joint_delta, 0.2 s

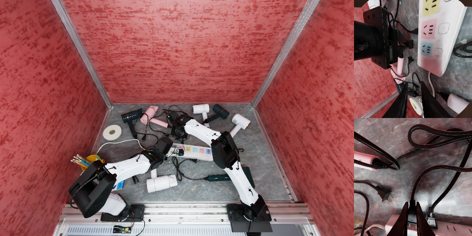R joints 40 140 120 -52 6 50, 429 36 40, 30 11 -95, -15 -98 -16, 15. L joints -40 86 41 -1 -23 67, 327 113 98, 74 -10 -67, -66 10 -75, 27. Camera -90 44 877, 62 0 -78, 0 -100 0

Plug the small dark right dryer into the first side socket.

R502502482525487507485 L500500500500500500499
